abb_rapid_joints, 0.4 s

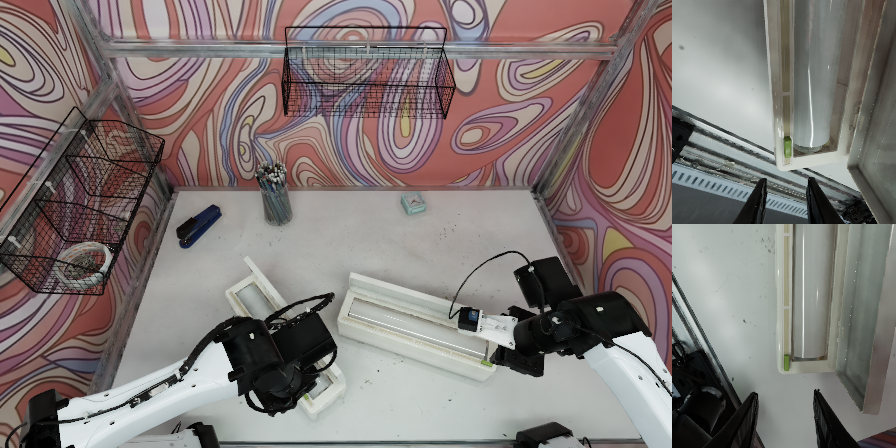R joints 14 57 60 -79 -8 -57, 167 -240 176, 20 20 -96, 94 -32 13, 41. L joints -60 66 56 -71 -3 -98, 109 131 136, 12 -13 -98, 61 -77 17, 28. Camera -114 56 880, 64 0 -77, 0 -100 0
T_ROB_R: MoveAbsJ [13.8,57.4,60.4,-79.2,-7.8,-57.5], vmax, fine, tool0;
T_ROB_R: g_MoveTo 40.6;
T_ROB_L: MoveAbsJ [-60.1,65.8,56.3,-70.9,-2.7,-97.7], vmax, fine, tool0;
T_ROB_L: g_MoveTo 28.4;

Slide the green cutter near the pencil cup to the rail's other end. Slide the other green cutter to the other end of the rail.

T_ROB_R: MoveAbsJ [14.5,52.3,46.2,-66.8,-1.8,-57.5], vmax, fine, tool0;
T_ROB_R: g_MoveTo 28.3;
T_ROB_L: MoveAbsJ [-60.3,65.5,48.7,-60.6,-2.1,-98.3], vmax, fine, tool0;
T_ROB_L: g_MoveTo 28.1;
